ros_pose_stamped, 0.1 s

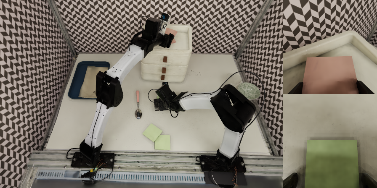R 322 -50 14, 55 11 -83, 19 -98 0, 93. L 578 -44 285, 78 -51 -36, -54 -84 0, 76. Camera -198 47 859, 57 4 -82, 3 -100 -2
right_pose: {position: {x: 0.3216, y: -0.0502, z: 0.0140}, orientation: {x: -0.952, y: -0.091, z: -0.290, w: 0.029}}
right_gripper: {position: 0.0932}
left_pose: {position: {x: 0.5777, y: -0.0443, z: 0.2852}, orientation: {x: 0.791, y: -0.234, z: 0.543, w: 0.159}}
left_gripper: {position: 0.0758}

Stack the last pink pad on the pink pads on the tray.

right_gripper: {position: 0.0935}
left_pose: {position: {x: 0.5778, y: -0.0443, z: 0.2683}, orientation: {x: 0.801, y: -0.234, z: 0.528, w: 0.159}}
left_gripper: {position: 0.0349}
